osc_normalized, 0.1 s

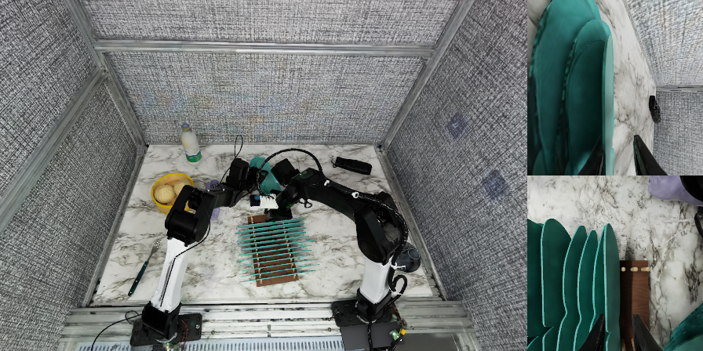R 312 -23 95, -2 50 -86, 100 6 1, 26. L 537 -31 40, 60 -68 -42, 11 -45 89, 25. Camera -123 50 896, 61 -7 -79, -8 -100 3

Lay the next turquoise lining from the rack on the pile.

[0.005, 0.000, -0.056, -0.003, 0.004, 0.000, 0.43, -0.019, 0.052, 0.025, 0.004, 0.003, 0.023, 0.45]
